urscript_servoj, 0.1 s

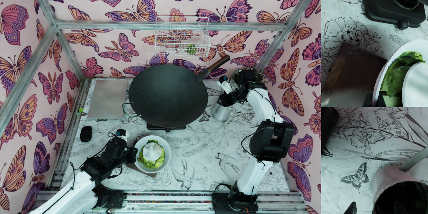R joints -4 114 100 -54 -17 -30, 474 -290 153, 38 28 -88, 50 -86 -5, 43. L joints -34 42 24 -28 3 -40, 198 158 114, 54 -44 -72, -7 -87 48, 5. Camera -92 47 937, 55 0 -84, 2 -100 2
servoj([-0.0766, 1.9939, 1.7518, -0.9397, -0.3012, -0.5301]) # right
rq_move(137) # right
servoj([-0.5888, 0.7298, 0.4177, -0.4873, 0.0485, -0.6958]) # left
rq_move(241) # left

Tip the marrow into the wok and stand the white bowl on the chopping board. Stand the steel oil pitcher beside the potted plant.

servoj([-0.0988, 1.9686, 1.8009, -1.0602, -0.3051, -0.5437]) # right
rq_move(135) # right
rq_move(255) # left
